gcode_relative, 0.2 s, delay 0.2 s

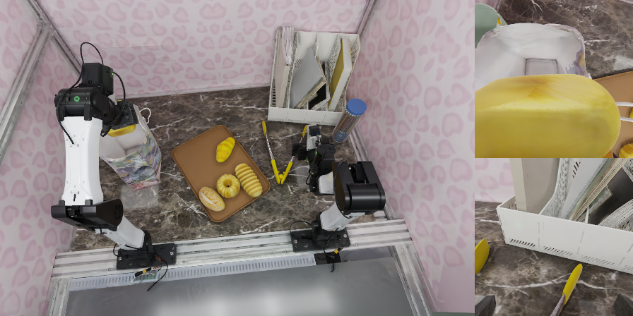R 372 -315 105, 97 4 -24, 5 -100 5, 93. L 340 308 336, 46 13 -88, 26 -97 -1, 71. Camera -176 -10 979, 48 -3 -88, -9 -100 -2

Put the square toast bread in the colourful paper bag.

T2 G91 G1 X-0.7 Y0.4 Z0.5 A0.0 B0.1 C0.0 S60.2
